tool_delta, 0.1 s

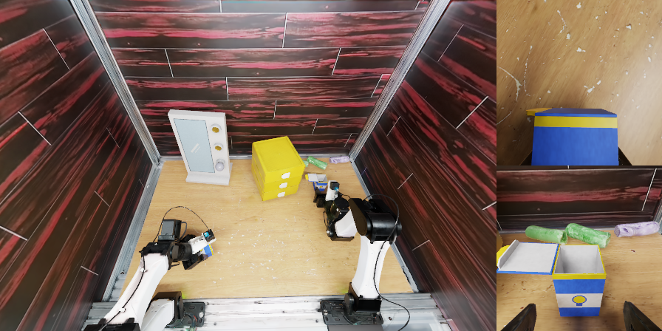R 376 815 562, 3 17 98, 100 1 -3, 68. L -173 813 269, 44 85 30, 48 6 -87, 49. Camera 882, 1 75 66, 100 -1 0

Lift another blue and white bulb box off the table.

R500500500 L533499509502490491498
